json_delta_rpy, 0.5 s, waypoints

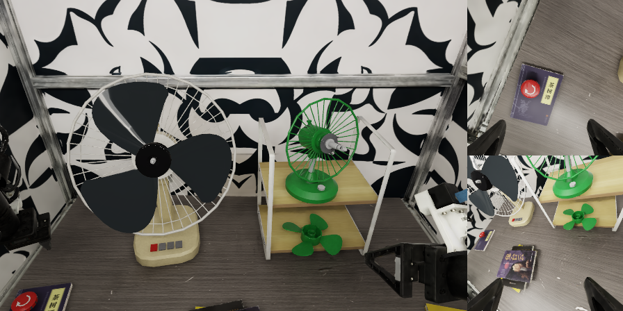R 266 -240 292, 71 48 -51, 33 -87 -36, 90. L 383 439 174, 22 9 -97, 42 -91 1, 90. Camera -52 6 671, 85 0 -52, 0 -100 0

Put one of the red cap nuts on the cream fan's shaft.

{"right": {"position": {"x": 0.2, "y": -0.2, "z": 0.2}}, "left": {"position": {"x": -16.9, "y": 29.7, "z": -52.6}, "rotation": {"roll": -5.2, "pitch": 12.9, "yaw": -1.8}, "grip": 1.00}}
